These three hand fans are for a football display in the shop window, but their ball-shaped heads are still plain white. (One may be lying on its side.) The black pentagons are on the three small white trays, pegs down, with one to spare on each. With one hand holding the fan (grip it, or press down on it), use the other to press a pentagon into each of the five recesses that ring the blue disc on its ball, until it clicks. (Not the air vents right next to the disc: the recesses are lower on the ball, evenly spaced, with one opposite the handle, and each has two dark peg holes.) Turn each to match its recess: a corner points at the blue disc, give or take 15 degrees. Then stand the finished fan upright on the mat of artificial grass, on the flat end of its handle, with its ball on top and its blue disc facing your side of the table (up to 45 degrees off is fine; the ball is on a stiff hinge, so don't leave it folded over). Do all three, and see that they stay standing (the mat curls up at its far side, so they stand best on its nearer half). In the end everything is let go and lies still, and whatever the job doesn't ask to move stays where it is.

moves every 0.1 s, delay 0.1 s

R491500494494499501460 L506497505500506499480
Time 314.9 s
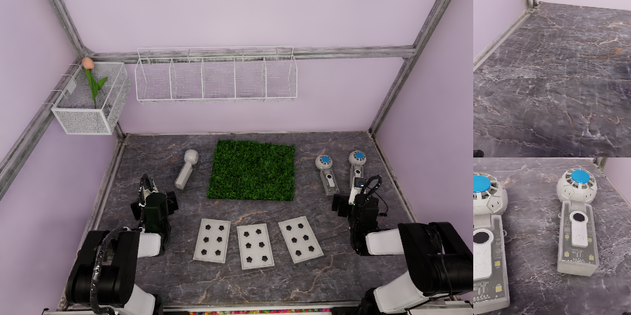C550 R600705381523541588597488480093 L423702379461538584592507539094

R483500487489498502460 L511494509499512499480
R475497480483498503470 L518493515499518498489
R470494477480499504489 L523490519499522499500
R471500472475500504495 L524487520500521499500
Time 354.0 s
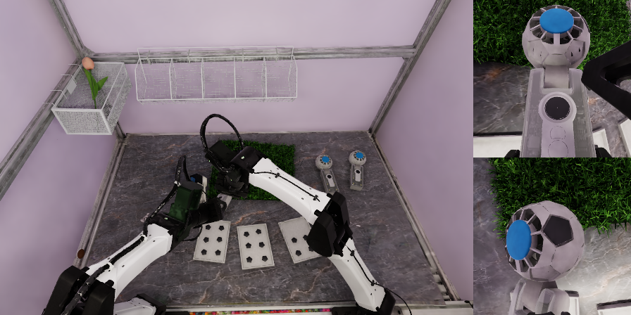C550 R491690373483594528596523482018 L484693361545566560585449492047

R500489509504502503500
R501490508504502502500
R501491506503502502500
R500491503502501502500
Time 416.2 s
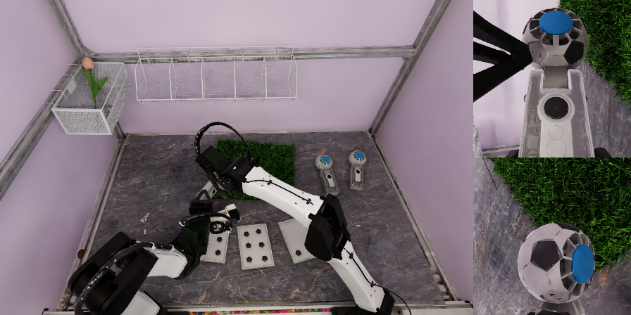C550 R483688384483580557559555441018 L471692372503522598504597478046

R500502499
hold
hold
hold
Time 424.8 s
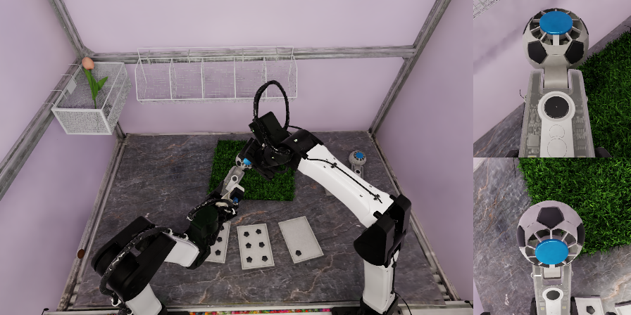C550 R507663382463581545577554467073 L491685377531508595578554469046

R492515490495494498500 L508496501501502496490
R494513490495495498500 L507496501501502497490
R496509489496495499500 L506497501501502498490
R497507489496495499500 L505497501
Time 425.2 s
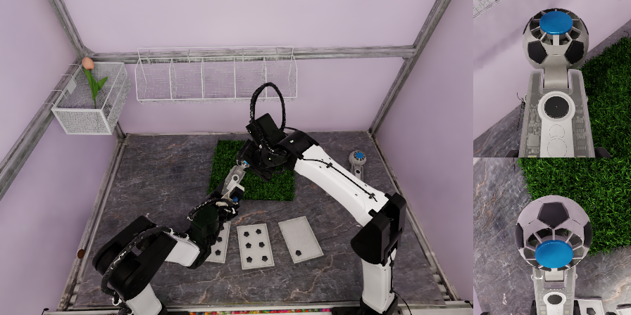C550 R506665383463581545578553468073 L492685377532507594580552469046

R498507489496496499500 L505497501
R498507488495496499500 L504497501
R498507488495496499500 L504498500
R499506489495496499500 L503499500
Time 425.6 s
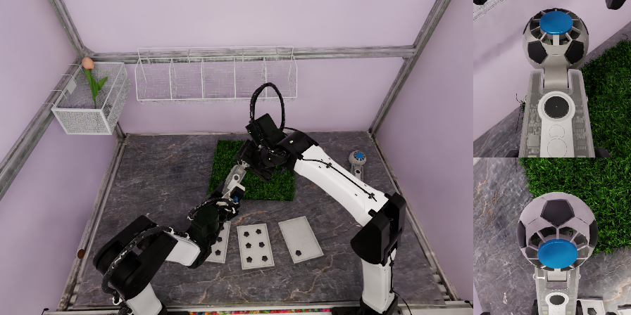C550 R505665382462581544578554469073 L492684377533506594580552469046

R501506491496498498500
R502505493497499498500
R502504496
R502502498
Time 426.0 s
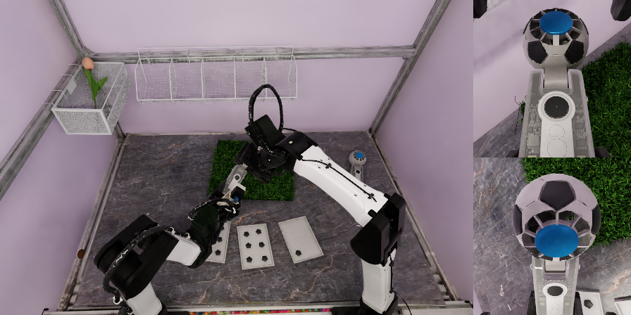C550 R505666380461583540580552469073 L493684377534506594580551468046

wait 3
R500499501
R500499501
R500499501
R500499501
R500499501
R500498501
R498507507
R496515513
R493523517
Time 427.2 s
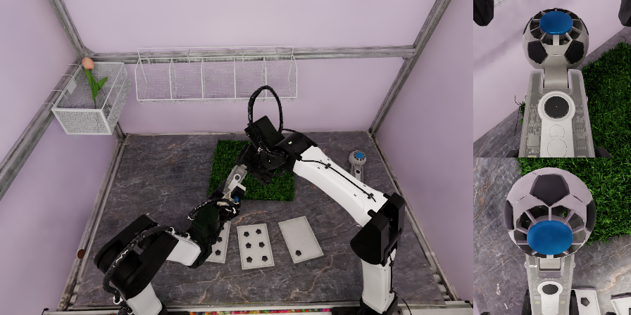C550 R505668380462584540580551469073 L493684377534506594580551468046

R490526519502500500500
R489525517
R492515514
R493509513
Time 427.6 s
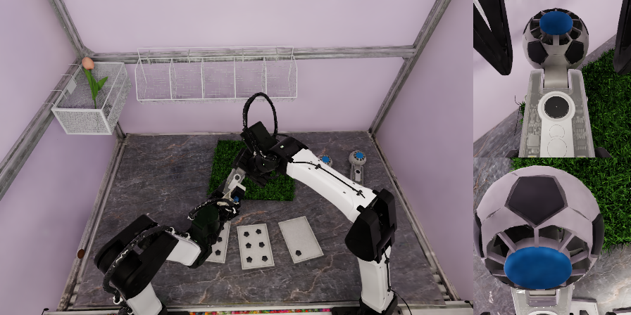C550 R502676383463584539581550469073 L493684377534506594580551468046

R494508513
R494510512
R495513511
R495513510
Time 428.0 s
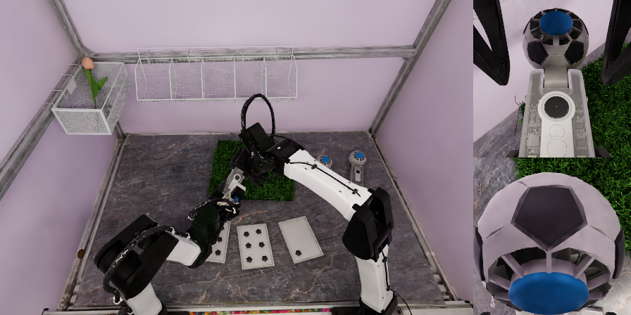C550 R501677384462583540580552470073 L493684377534506594580551468046

R495512510
R496511510
R496509509
R498507508
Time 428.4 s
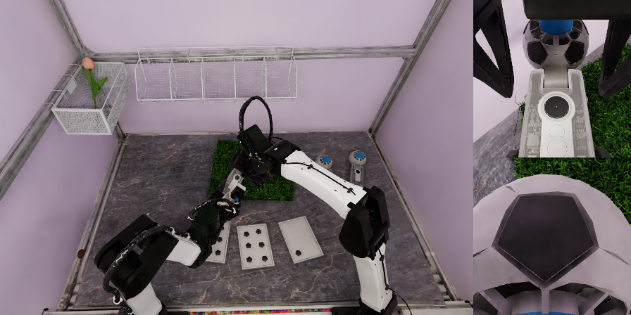C550 R500680386462583540580551470073 L493684377534506594580551468046

R498505507
R499504506
R499504506
R499504506
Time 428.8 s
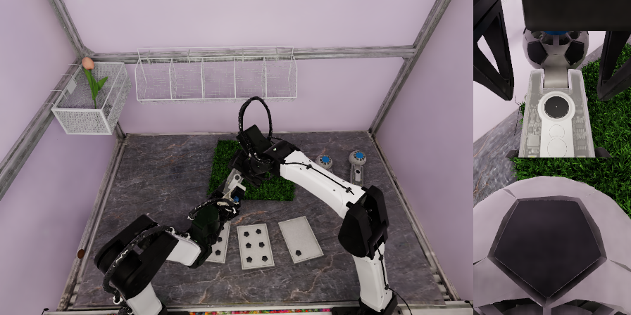C550 R499680386462583540580552470073 L493684377534506594580551468046

R500504506
R500503505
R500501504
R500499503
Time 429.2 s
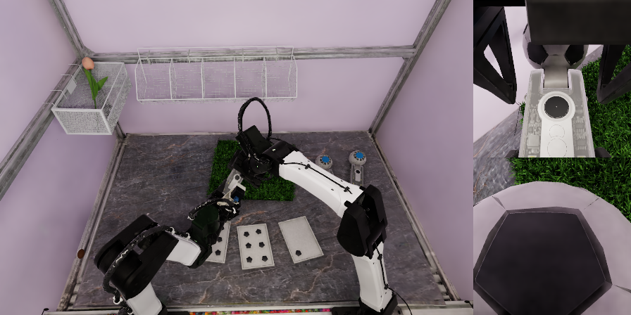C550 R499681387462583540580551470073 L493684377534506594580551468046

R500498501
hold
hold
R500499500500500499460
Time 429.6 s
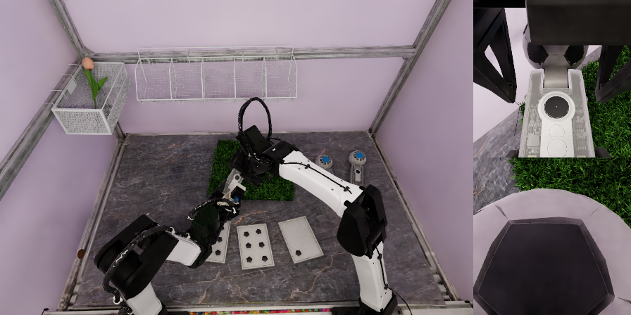C550 R499681387462583541580552470073 L493684377534506594580551468046

R500499500500500499460
R500499500500500499460
R500499500500500500460
R500499500500500500460
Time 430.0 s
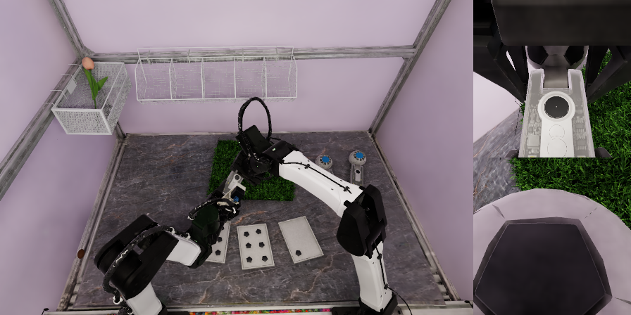C550 R499681387462583540580552470051 L493684377534506594580551468046

R500499500500500500460
L500500500500500500528
L500500500500500500528
L500500500500500500525
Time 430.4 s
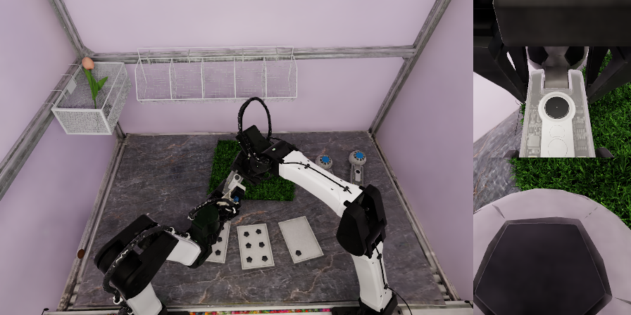C550 R499682387462583540581551470051 L493683378534505594580551469061

R500496500 L499506499
R499493501 L499509498497500502500
R499493501 L499509498497500502500
R499493501 L499509498497500502500
R504490509502500501490 L494512490497500502500
R509487517503499501490 L489515482497500502500
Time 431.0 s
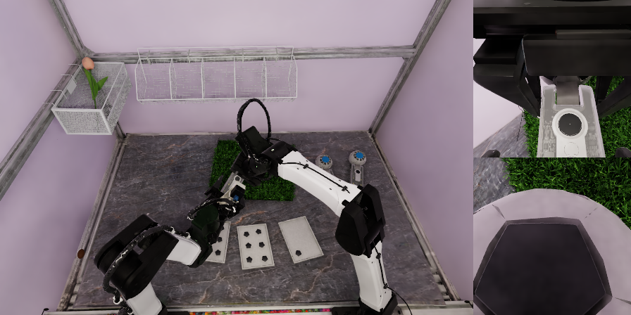C550 R500683387463584539581550470051 L493682378534503594581551470073

R509486521510498498490 L484515477491496499500
R508493521515496494490 L484506478488491495500
R500501517517495491490 L482499482484487492500
R495500516519495491490 L477508484479484493500
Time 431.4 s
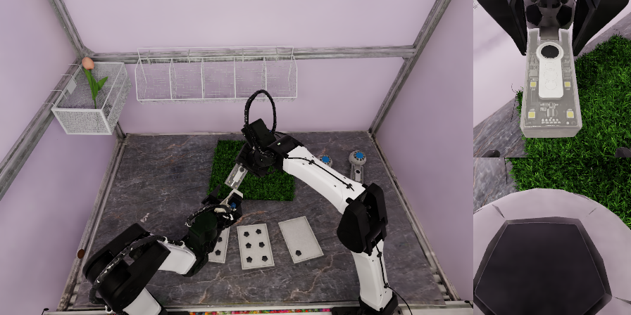C550 R504680395466581548583550476051 L491683370532510594583545467073

R489494516520495492490 L472519487475482496500
R486493517521495493490 L471523488473481497500
R485494517521496493490 L470522489473481496500
R485498517521497492490 L467520488473481496500
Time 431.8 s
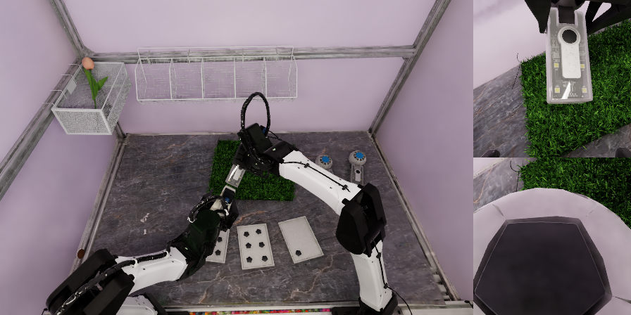C550 R501679399469574560588546489051 L485685366519528594590532472073

R484501516521497492490 L466519488473482496500
R483503516521497492490 L466518487473482496500
R483506516521497492490 L465516487473482496500
R483507516521497492490 L466516486473482496500
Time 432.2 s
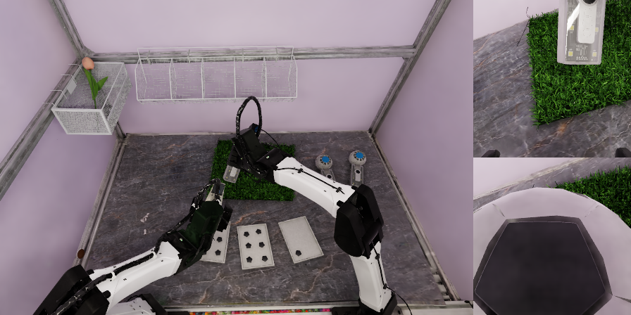C550 R497678402471564572592540501051 L478687364508548587596520480073

R482506515521497492490 L467515485473483495500
R481504515521498493490 L468514484473484495500
R481502514522498493490 L469514483473484495500
R481503513522497493490 L470514483473485495500
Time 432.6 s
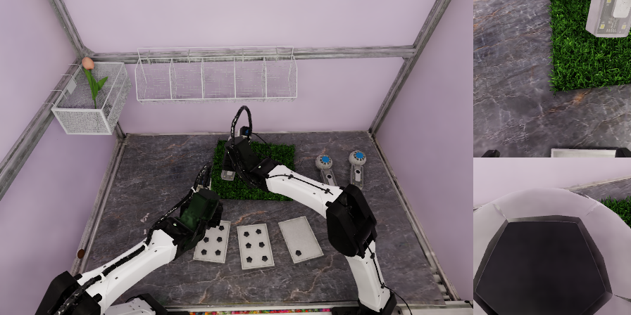C550 R493681406473553581595530511051 L469687362499566575599510493073

R482503512522497493490 L472516482472485495500
R482503511522497494490 L472517482472485494500
R482504510522498494490 L473516482473485494500
R483504509522498494490 L474515482473486494500
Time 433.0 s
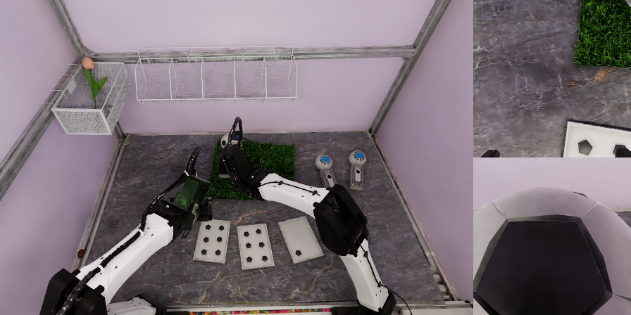C550 R489683409474541587596520519051 L462689360494580559600503506073

R484505507522497494490 L475515482473486494471
R486506505522497495490 L476514482473486493471
R489507504522497495490 L477516481473486493485
R490508502521497496490 L479517481473487493500
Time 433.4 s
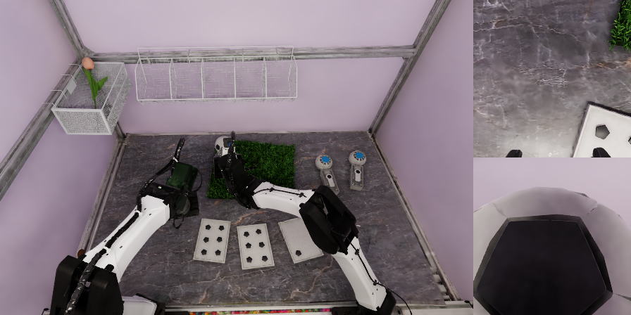C550 R485688412473525593596506526051 L454692358493593536597498523045

R492510500518497497490 L483519481474487493500
R494510498515498499490 L487518482476489494500
R495507496512498501490 L491515483479490495500
R496504496509499502490 L495512485483492496500
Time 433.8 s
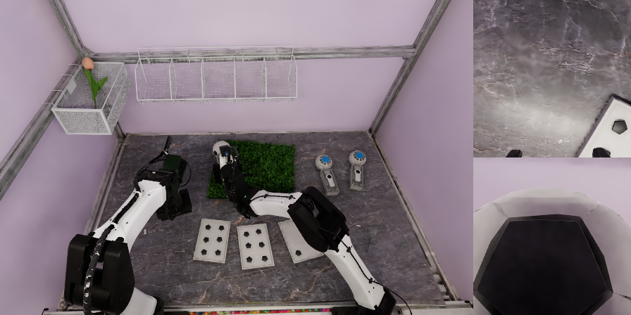C550 R483693413472515595596497529051 L449697357497599516594497534045

R496502495506499503490 L496511487487494497500
R497502495504499503490 L497510487489495498500
R497505495503499503490 L496510489489495498500
R497508494502499502490 L496511489489495499500
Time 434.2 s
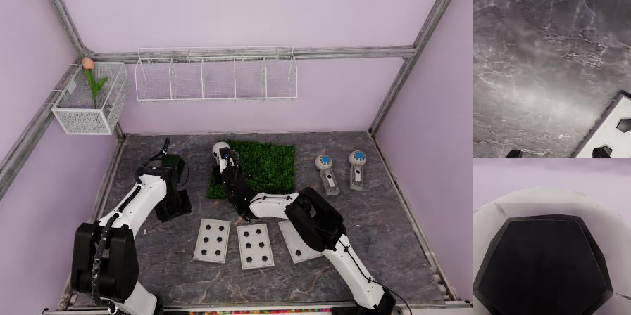C550 R483692414472511595596497529051 L449700356499600509592497538045

R497511494 L496510490489495499500
R497511494 L496506490491496500500
R497510494 L496503491493497500500
R497508494 L496501491494497500500
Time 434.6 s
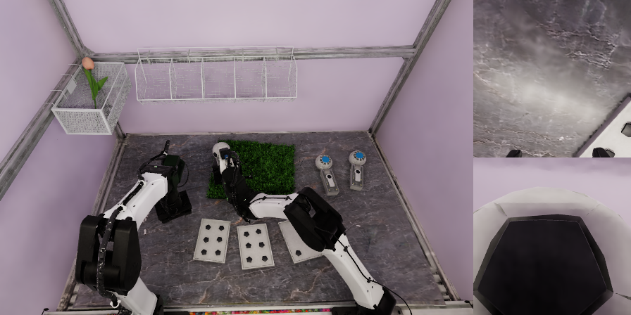C550 R483693414472511595596497529051 L449703356500600505591498541045

R497507494 L496501490494497500500
R497507494 L496501490494498501500
R497507495 L495501490494498501500
R498505497 L496501492495498501500
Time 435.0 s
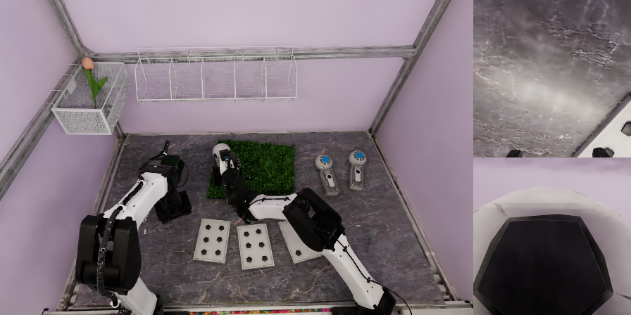C550 R483694413472510595596497529051 L449703355501600503591498542045

R498505497 L497501494496499501500
R498505498 L499500496
R498505498
R498505499
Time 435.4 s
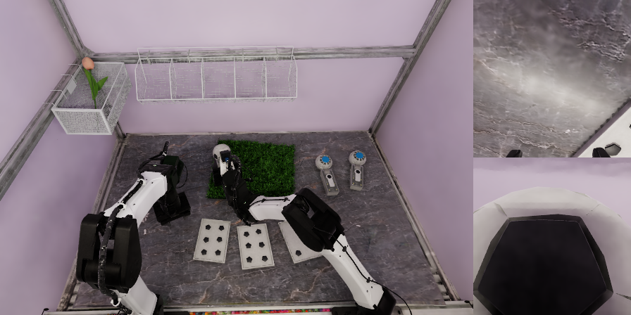C550 R483694413472508596596498528051 L448703353500600499590500543045

R498504499
R499504499
R499504499
R498504499
R499504499
R499503499
R499504499
R499503499
R499503499
R499503499
R499503499
R499503499
R499503499
R499503499
R499503500
R499502500
R499502500
R499502500
R499502500
R499502500
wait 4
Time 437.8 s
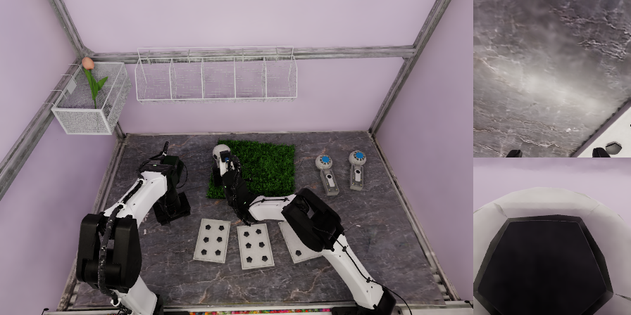C550 R483694413472509596596498529051 L448703353500600499590500543045

hold
R500500500
hold
R500500499500500500523
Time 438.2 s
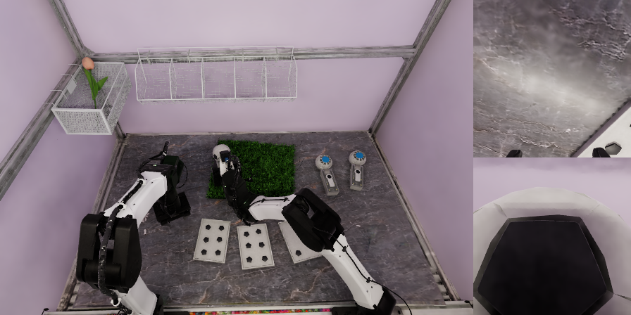C550 R483694413472509595596498529051 L448703353500600499590500543045

R500500500500500500523
R500499500500500500520
R505493503502502502500
R509488507504503504500
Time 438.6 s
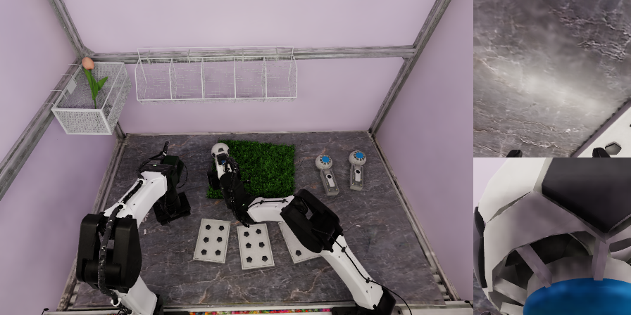C550 R481697411469513594595496532072 L448703353500600499590500543045

R509488507504503504500
R510486495504503504500
R511486483503502503500
R515483471501503502500
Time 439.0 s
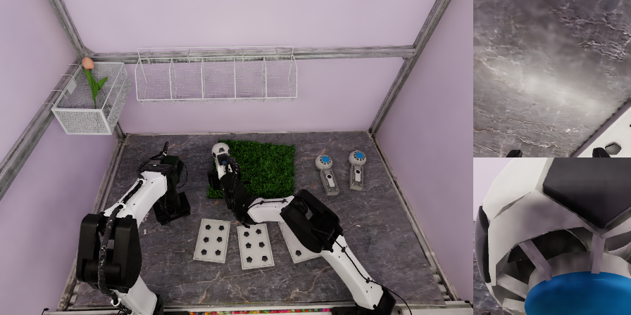C550 R482699410469513594595496532072 L448703353500600499590500543045

R517468465502503504500
R512450464505503507500
R521446472505504509500
R533454481503506508500
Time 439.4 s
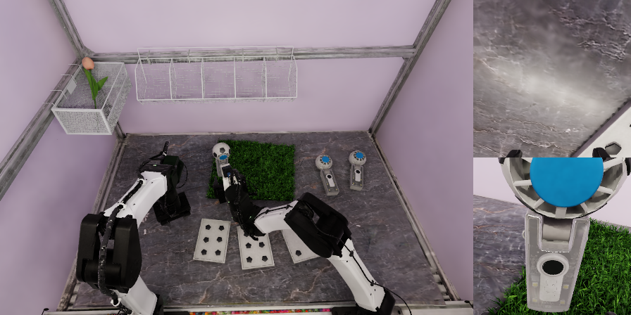C550 R487699397470517594595494532072 L448703353500600499590500543045

R543465486501507506500
R547469491500507505500
R549471494500506504500
R547472496500506504500
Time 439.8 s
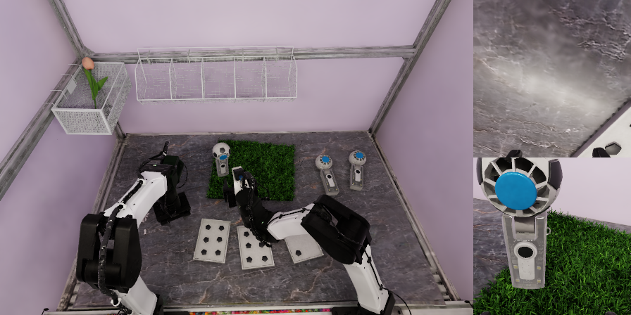C550 R498696392473520594596495529072 L448703353500600499590500543045

R546474497500505504500
R544478497499504504500
R544481496499503503500
R544483497498503502500
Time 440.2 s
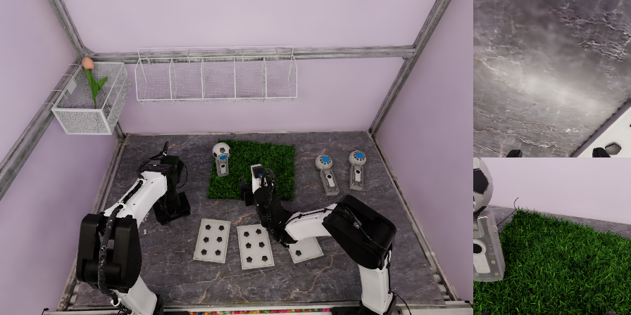C550 R513693391478522595597497523072 L448703353500600499590500543045

R544485497498502502500
R543486497497502501500
R543488497497501501500
R543489497497501501500
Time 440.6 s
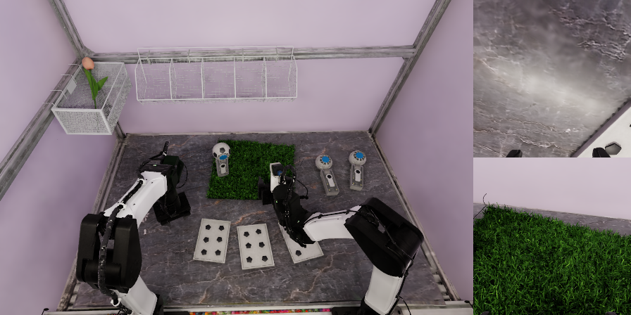C550 R530691390482526595598498519072 L448703353500600499590500543045

R542491497497501501500
R542492497497501500500
R541493497496501500500
R541493497497501500500
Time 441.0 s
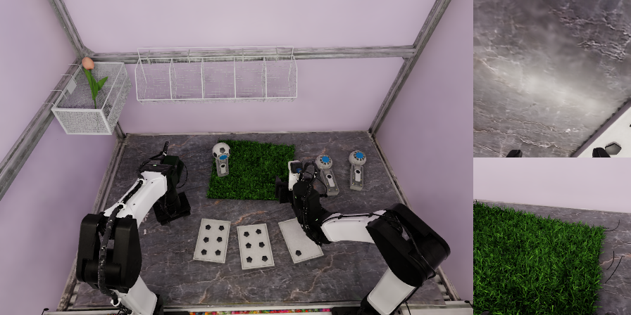C550 R543691390485530594599499516072 L448703353500600499590500543045

R541495497497500499500 L506500499500502500500
R541497497496500499500 L512500498500505500500
R540498497496499498500 L517500497500507500500
R539498497496499498500 L524500495500510500500
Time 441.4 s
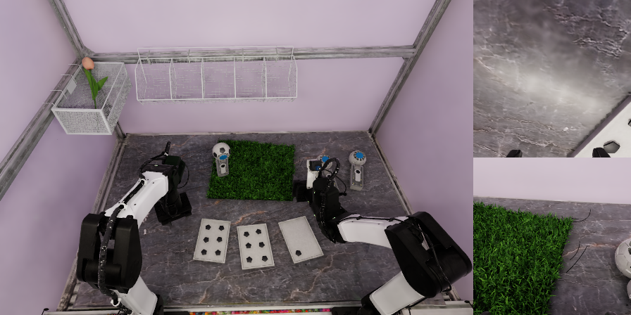C550 R558691391489534593599501511072 L450703353500600499591500541045

R539500497496499498500 L529500493500512500500
R537501497496499498500 L531500492500512500500
R537504497497499498500 L532500490500513500500
R536506497497498498500 L531500489500513500500
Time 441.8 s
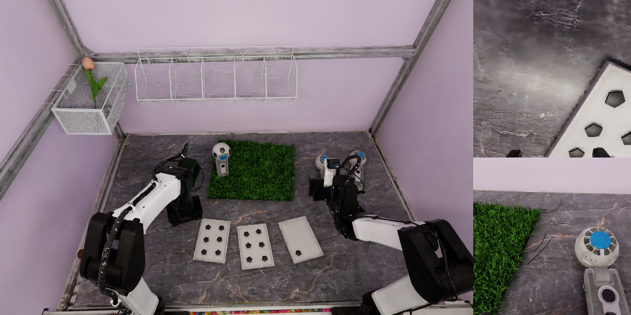C550 R574693391493539592600501507072 L461703350500600499596500526045

R532506497497498498500 L529500489500512500500
R521502498499497499500 L521500492500509500500
R512505498499497499500 L517500492500507500500
R507510498499497498500 L514500493500506500500
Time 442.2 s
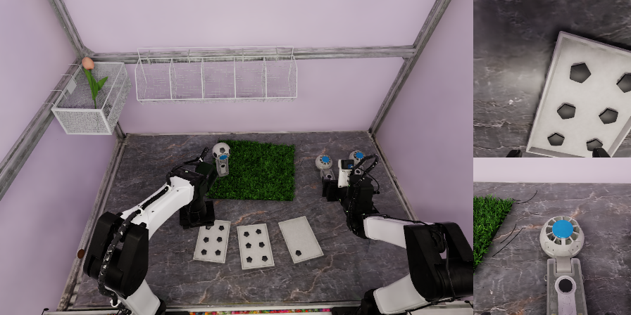C550 R584695391494542591600501506072 L469703347500600499599500515045

R507513498 L514500492500507500500
R507512499500499498500 L513500493500506500500
R506506501 L510500494500505500500
R505500502503499499500 L509500495500504500500
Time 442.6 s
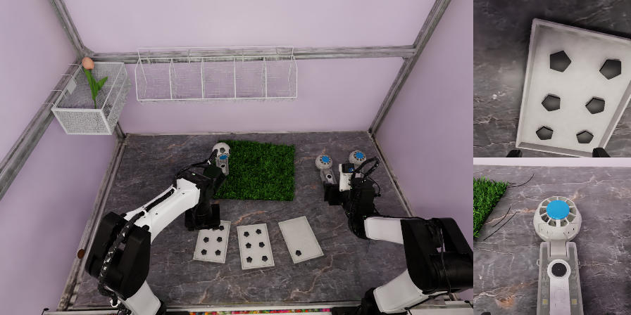C550 R586702390494546588600501507072 L473703345500600499600500508045

R506499502503499499500 L508500495500504500500
R506500502 L508500495500504500500
R506502502 L508500495500504500500
R504501501502499498500 L506500497
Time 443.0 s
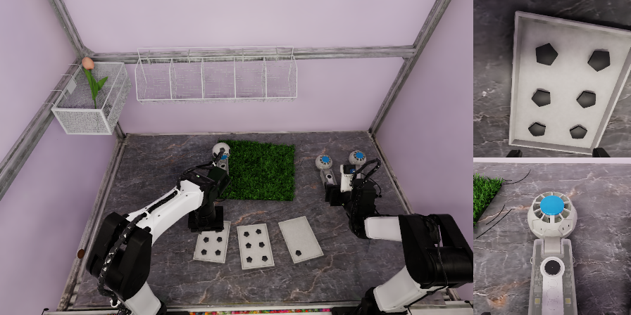C550 R588703391494546589600501506072 L475703344500600499600500505045

R502498500 L504500498
R501494501503499498500 L502500499
R501494501503499499500
R501494501
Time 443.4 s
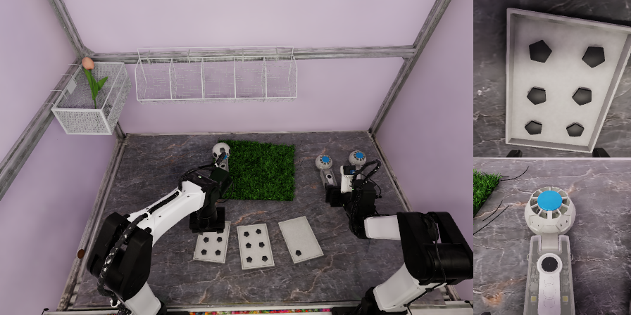C550 R588705391494546588600501507072 L476703343500600499600500503045

R501495500
R501496500
R501496500
R501496501
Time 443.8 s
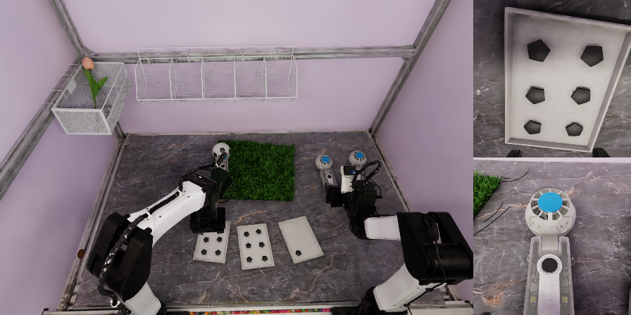C550 R588704391493545589600500507072 L476703343500600499600500503045

R501496501
R500497500
R500497500
R500498500
R500498500
R500498500
R500498500
R500498500
hold
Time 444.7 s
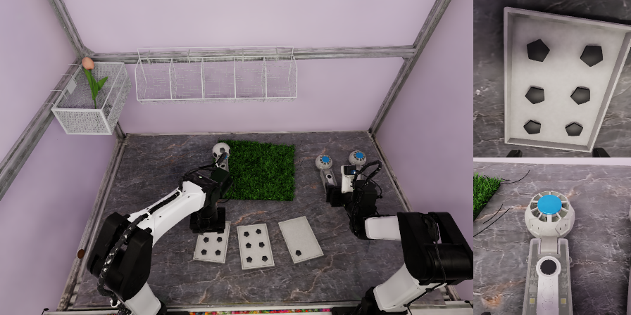C550 R588704391493545589600500507073 L477703343500600499600500503045

hold
hold
hold
R498506503 L494509503501499499487
R497511506 L488517505503497498487
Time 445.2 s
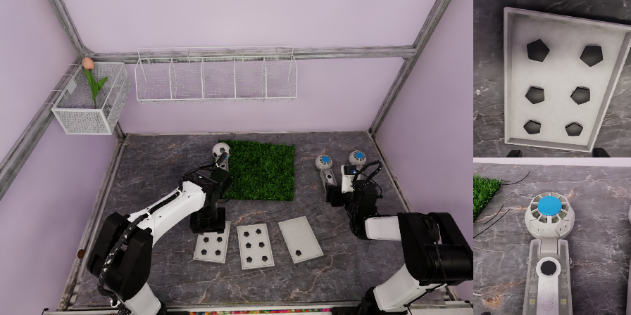C550 R588703391493544589600500507073 L477703343500600500600500503042

R496521510 L488517504502498499493
R497531513 L490511501
R498523511 L497502502
R498512513 L496509501502499499500
